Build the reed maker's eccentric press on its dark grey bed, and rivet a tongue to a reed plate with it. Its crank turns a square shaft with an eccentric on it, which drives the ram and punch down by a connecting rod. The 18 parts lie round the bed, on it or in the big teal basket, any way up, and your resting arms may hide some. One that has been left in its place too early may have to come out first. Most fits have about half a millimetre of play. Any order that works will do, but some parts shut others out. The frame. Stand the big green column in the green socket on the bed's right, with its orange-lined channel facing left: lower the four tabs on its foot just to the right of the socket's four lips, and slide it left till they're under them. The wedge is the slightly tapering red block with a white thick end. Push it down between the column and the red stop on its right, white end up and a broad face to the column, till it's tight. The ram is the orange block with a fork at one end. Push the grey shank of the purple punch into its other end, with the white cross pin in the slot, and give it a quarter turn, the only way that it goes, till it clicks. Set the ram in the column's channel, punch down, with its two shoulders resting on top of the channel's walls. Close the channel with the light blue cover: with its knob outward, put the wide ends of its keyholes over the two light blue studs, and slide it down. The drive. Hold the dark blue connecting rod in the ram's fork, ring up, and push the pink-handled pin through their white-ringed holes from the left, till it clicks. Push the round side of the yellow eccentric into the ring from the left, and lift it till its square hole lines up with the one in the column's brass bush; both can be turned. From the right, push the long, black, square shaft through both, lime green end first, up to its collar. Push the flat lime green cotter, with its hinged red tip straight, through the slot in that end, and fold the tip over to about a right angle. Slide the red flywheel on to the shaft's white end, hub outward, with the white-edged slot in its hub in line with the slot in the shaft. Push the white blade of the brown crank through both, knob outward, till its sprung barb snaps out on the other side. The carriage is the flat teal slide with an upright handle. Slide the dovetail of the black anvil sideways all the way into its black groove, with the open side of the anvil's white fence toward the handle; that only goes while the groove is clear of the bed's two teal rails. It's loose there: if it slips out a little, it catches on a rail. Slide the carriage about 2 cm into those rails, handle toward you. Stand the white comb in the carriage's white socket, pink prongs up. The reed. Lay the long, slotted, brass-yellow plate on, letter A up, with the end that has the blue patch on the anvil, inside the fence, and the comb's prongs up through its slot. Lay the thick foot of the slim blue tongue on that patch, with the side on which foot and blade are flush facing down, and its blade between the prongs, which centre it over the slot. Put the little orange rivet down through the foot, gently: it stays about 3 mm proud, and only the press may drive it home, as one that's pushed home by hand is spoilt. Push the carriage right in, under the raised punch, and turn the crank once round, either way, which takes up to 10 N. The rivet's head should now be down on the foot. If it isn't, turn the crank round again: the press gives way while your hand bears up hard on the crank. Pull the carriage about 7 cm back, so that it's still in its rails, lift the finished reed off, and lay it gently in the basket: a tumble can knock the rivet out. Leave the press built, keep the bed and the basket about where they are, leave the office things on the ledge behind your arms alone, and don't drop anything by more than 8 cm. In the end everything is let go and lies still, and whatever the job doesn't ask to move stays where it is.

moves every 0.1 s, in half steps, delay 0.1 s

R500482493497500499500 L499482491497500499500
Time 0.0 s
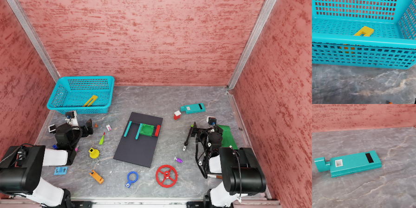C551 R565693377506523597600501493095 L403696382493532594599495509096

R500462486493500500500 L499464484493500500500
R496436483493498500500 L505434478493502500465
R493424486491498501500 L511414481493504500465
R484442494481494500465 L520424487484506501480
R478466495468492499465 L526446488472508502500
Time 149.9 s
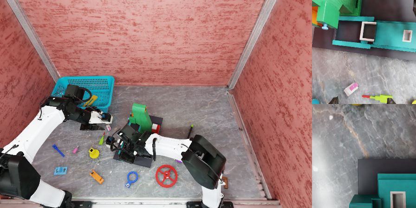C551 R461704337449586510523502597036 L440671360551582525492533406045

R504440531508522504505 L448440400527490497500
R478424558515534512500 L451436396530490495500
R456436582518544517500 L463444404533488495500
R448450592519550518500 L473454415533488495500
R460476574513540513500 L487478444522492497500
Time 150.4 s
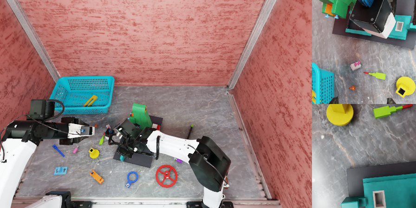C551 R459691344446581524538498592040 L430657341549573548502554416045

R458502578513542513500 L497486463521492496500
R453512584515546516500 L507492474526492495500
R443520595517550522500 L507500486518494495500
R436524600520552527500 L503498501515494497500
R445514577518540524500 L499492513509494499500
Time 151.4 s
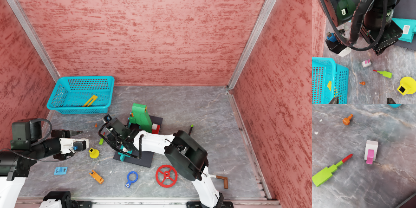C551 R447702366452568555573497568040 L430654334548563561508566425045

R468512538513520516500
R468510535513518516500
R472514530510516512500
R474516527509514511500
R476514525509512511500
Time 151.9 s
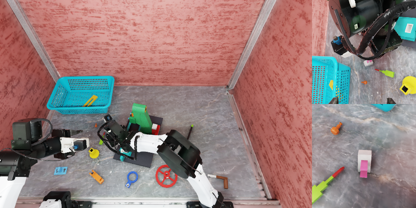C551 R444705370454565560578498562040 L430654334548562562509567426045

R476512525509512511500
R475514524509512511500
R477510523508510509500
R479506519507508507500
R482502517507508507500
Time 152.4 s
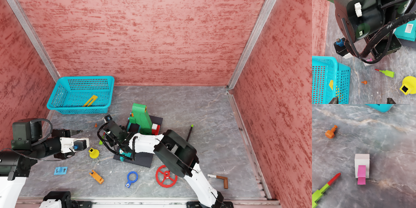C551 R443707371454563562580499560040 L430653334548562562509567426045

R483500514507508507500
R484504513506508506500
R484504513506506506500
R488504510505504504500
R493504507
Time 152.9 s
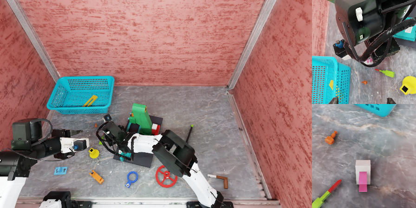C551 R441708373454561564581500558040 L430653334548562562509567426045

R496498505
R497496502
hold
hold
hold
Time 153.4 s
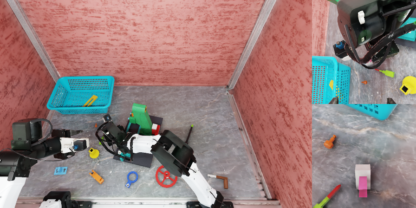C551 R441707373454560566582500557040 L430654334548562562509567426045

hold
R496516515
R491526530
R490530533
R493532529
R494524528
R493516529
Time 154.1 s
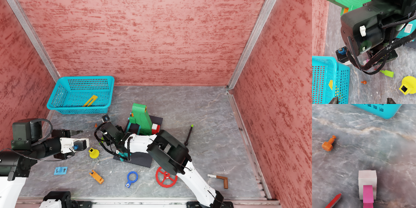C551 R437712377454560566582500557040 L430654334548563562508567426045

R493514526
R497516521
R500518519
R500520519
R502518518
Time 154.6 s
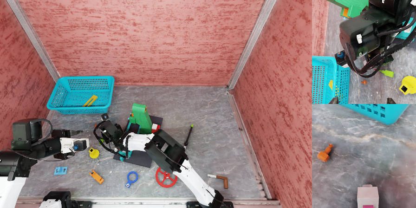C551 R435714380454559566582501557040 L430654334548563562508567426045

R503516515
R504516514
R507512510498498497495
R508512509497498495495
R510512508497498495494
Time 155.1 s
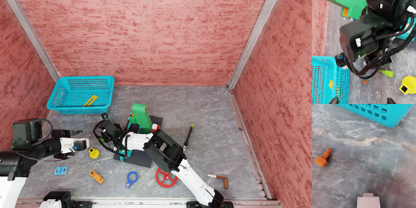C551 R434714381453558566582501557036 L430654334548563562508567426045

R509512506497498495494
R511514505497498495494
R513516506497498495494
R512514504497498495495
R508512502
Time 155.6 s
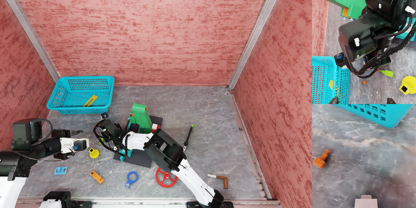C551 R434715382453559566582501557026 L430654334548563562508567426045

R503508498
R501506494
R499504496
R501502497500500500495
R501500497500500500495
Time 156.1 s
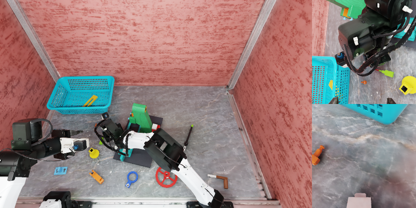C551 R435716382454560565582500558023 L430654334548563562508567426045

R501502497500500500494
R501500497500500500494
R502502499500500500494
R502502499500500500494
R502502499500500500495
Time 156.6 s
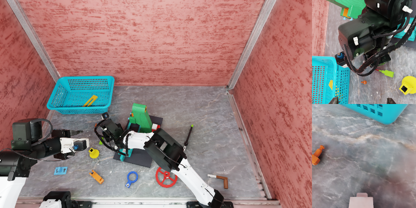C551 R435716382454560565582500558018 L430654334548563562508567426045

R502502499500500500495
R502502499500500500507
hold
hold
hold
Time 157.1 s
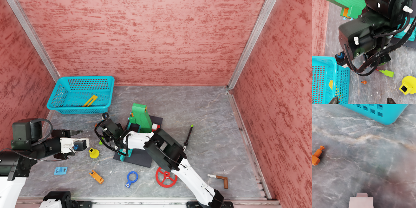C551 R435716383454560565582500558018 L430654334548563562508567426045

R504482488498498497500 L513526491507510503500
R509464477497496495500 L525550483515522504500
R512458471493492486500 L532572479519528507500
R515452468490488478500 L533566481523530506500
R510444467491484475500 L533558485527530504500
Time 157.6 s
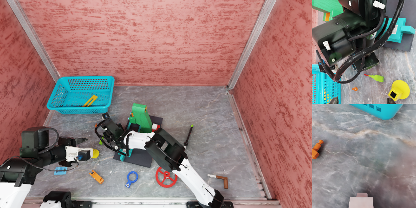C551 R437716381456564563581497559018 L433666329553562558498569428045

R502446474492486481500 L524532496521522503500
R500444474493484483500 L522534497521520503500
R500440471492484481500 L524538493523522502500
R501438468491480479500 L529562486523524502500
R500440474493484486500 L521542491518518502500
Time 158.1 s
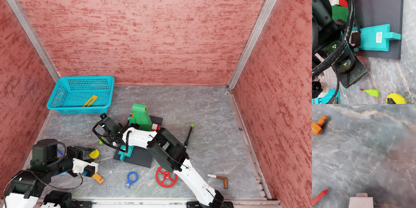C551 R440715377462575554575490566018 L438680325560559554486574434045

R505434468491480482500 L520534494518518502500
R510430460489476476500 L518534495520518501500
R519424452485472469500 L517528496514514500500
R526422445482468469500 L510512501512510499500
R536428435478466467500 L507488507511504498500
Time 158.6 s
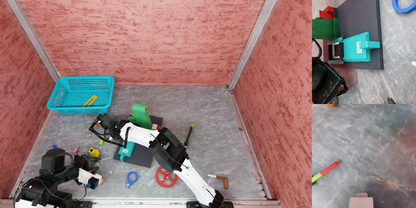C551 R442711372469585543563485576018 L440689322564557552479577440045

R548438428476466463500 L506486508509502499500
R556436422473466463500 L504490507506502498500
R560436420471466464500 L502492506
R566442415468466466500 L502494506
R570452413468466466500 L502496503
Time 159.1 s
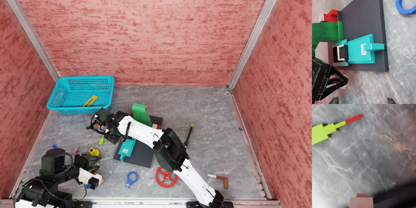C551 R451704362482595525545486588018 L441688323565555553479579443045

R556464429473474474500
R552468437476476478500
R545472444479478483500
R542474448480480484500
R533472459483484489500
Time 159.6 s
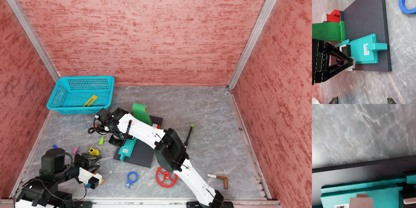C551 R459704353494599509531493595018 L441687324565554553479580444045

R527480465487488492500
R523486470489492495500
R521490474491494497500
R520490475492494496500
R513480480494496499500
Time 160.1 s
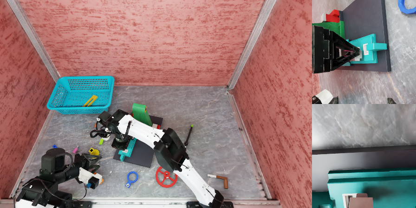C551 R462707349500600503526497597018 L441687324565555553479580444045

R511478483496496501500
R514482481496496501500
R514482481494496499500
R514482481494496499500
R514480481493498497500
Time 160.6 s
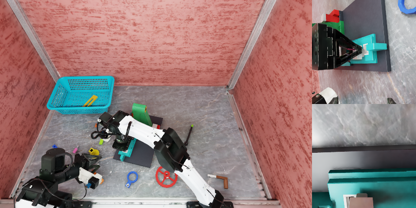C551 R462708349499600503525497597018 L441687324565555553479580444045

R512480482493498497500
R512482482493498497500
R512480482493498497500
R512482482493498497500
R510482486
R504482492
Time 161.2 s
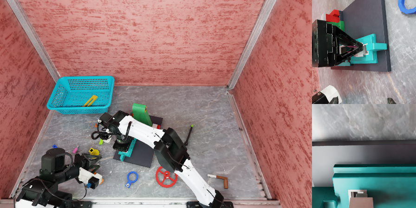C551 R464708347501600499524500597018 L441687324565555553479580444045

R499482498
R497484502
R495490503
R495496503
R495500503
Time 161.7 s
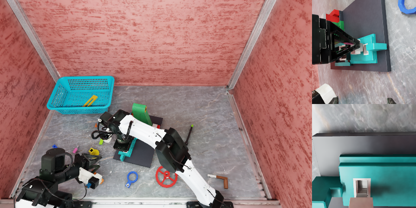C551 R464705346500600499524500597018 L441687324565555553479580444045

R495500503
R495500503
R495500503
R497502502
R498504501
R498504501
R498504501
R498504501
R499504503
R501504502
R501504502
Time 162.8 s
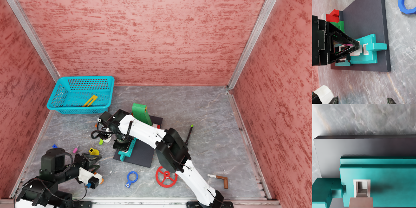C551 R464705346499600500524500597018 L441687324565555553479580444045

R501504502
R503504501
R503504501
R502506499499500496500
R499508496498500494500
R498512494496500491500
R497522492495500489500
R504534492494502487500
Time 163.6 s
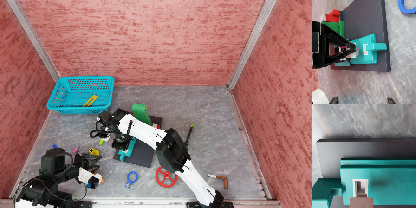C551 R462703347498600502523498597018 L441688323565555553479580443045

R511538491493502486500
R512532492495502489500
R510526493494502492500
R508524494496502493500
R507524493496502493500
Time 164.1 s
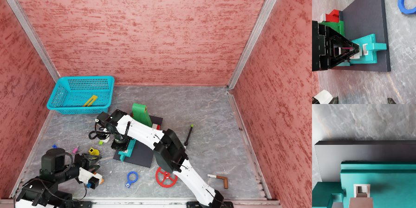C551 R462705347501600501522498597018 L441688323565555553479580443045

R508524494496502493500
R508524494496502493500
R508524494496502493500
R508522494496502493500
R507518496497502495500
R502508496
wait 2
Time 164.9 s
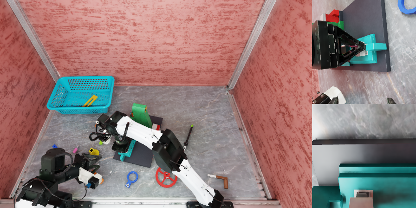C551 R463708346504600499523500597018 L441688323565555553479580443045

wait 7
R501500502
R503502505500502500500
R502504506
R502506506
R502508506
R501510504
R502512506
R502514506
R502516506
R502518506
R503522505
R502524503
R504520502
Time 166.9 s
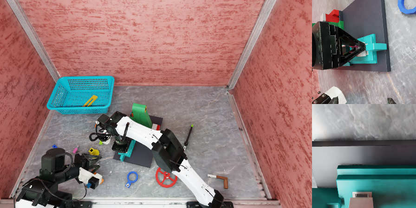C551 R463709346505600500524499597018 L441688323565555553479580443045

R501512504
R501510504
R501510504
R501510504
R502510503
R502506503
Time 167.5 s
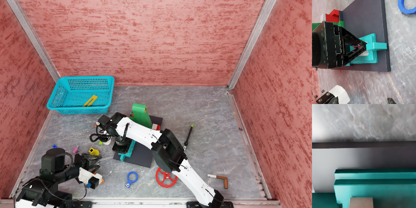C551 R463710346505600500524499597018 L441688323565555553479580443045

R502506503
R499504503
R498504501
R498504501
R500504500
R500504500
R498504501
R498504501
R498504501
R500504500
R500502500500500500490
R502502499
R502502499500500500514
R502502499500500500513
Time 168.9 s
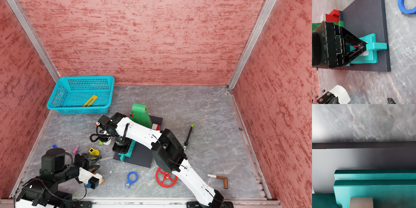C551 R463711346505600500524499597019 L441688323565555553479580443045

R502500499500500500510
R498492501
R498492501
R498492501
R500482500
R502472499500500500500
R501456497
R501440497
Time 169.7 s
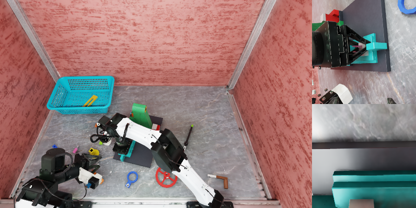C551 R464710346505600500524499597029 L441688323565555553479580443045

R501434497
R502438496
R506460494
R513486491496500493500
R518504488493500490500
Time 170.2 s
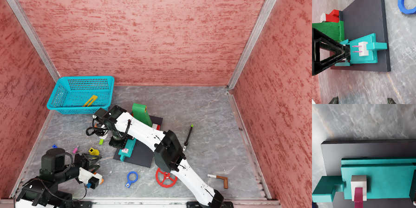C551 R461699347501600502524498597029 L441688323565555553479580443045

R515508490494500492500
R510504493497500495500
R507504496
R505504497
R505504497
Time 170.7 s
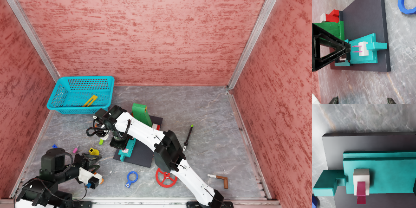C551 R463699346503600500524499597029 L441688323565555553479580443045

R503504498
R503504498
R502504499
hold
hold
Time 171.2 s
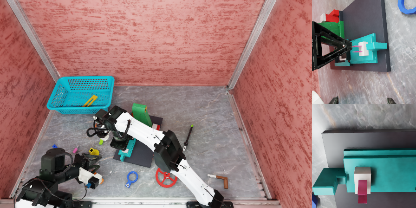C551 R463700346505600500524499597029 L441688323565555553479580443045

hold
L495468503509494496510
L491436508516490492510
L485394510523484487506
L481370508526478485500
L476364514509474485500
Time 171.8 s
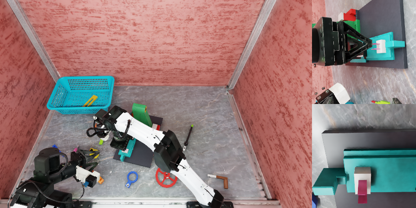C551 R463700346505600500524499597029 L440673325565545562486587452054

L470368520493468483500
L463382541475462483500
L463400553462462482500
L461418564457462483500
L458430571455460482500
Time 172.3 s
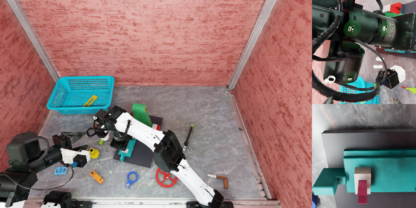C551 R463700346505600500524499597029 L435644333556543570505583445054

L457446576455460482500
L454454579456460484500
L453472577458462484500
L452482572462464487500
L458496556466470489500
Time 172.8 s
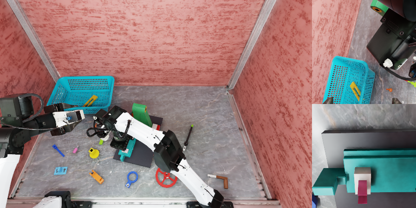C551 R463700346505600500524499597029 L428632352547556568528564428054

L459496554470472491500
L456498558472472490500
L455502559473472492500
L453514562472472490500
L451520564472470490500
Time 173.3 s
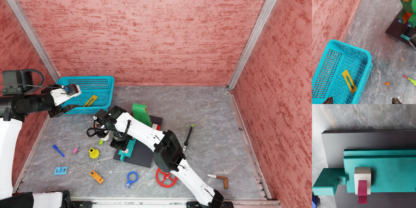C551 R463700346505600500524499597029 L421630366542564565543549424054

L450520562473470492500
L446528564473472492500
L445534562473472492500
L445540562473472492500
L460534541478478495500
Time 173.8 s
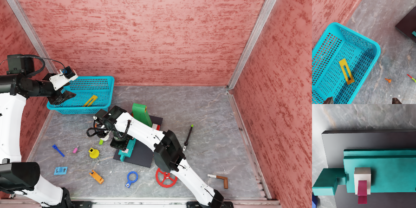C551 R463700346505600500524499597029 L412634381537570561558534426054

L460536538481478496500
L457540540481478496500
L447546554479474494500
L455544544481480496500
L457554540479480497500
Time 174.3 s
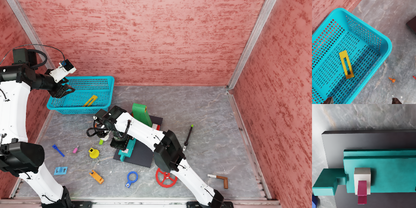C551 R463700346504600500524499597029 L405640392534575557568523430054

L458554538481480496500
L453558545481478496500
L458552535484480498500
L459560536484480498500
L462560537484482498500
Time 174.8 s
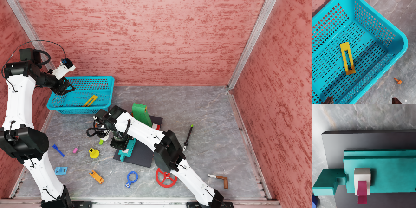C551 R463700346504600500524499597029 L400650400532579553575513435054

L457566550486480497500
L460558541487482499500
L462566537487484499500
L466564539491484501500
L465568549494484502500
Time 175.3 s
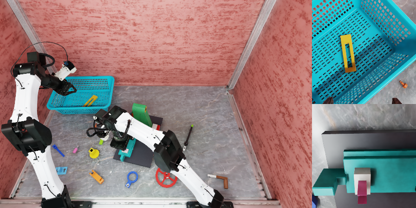C551 R463700346504600500524499597029 L396661408531582549581505441054

L470558541494486502500
L477564542495488503500
L485566543495490503500
L489556538498492504500
L493572540495492503500
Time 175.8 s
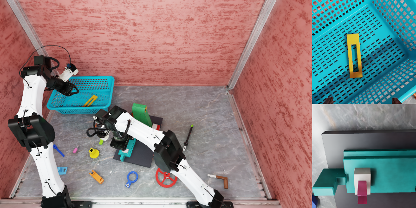C551 R463700346504600500524499597029 L393672415529583548584502446054

L496582541495492503500
L500584540495492503500
L504588536495492503500
L501584531493492504500
L499578527495494503500
